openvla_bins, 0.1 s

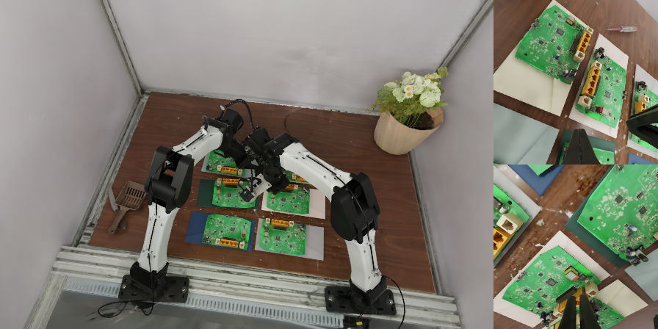R 77 81 993, -2 51 86, -60 -69 40, 5. L 44 8 1034, 73 50 47, 21 49 -85, 2. Camera 959, 2 -54 -84

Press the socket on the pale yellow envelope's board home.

134 124 131 128 128 128 10 134 124 131 132 130 127 6
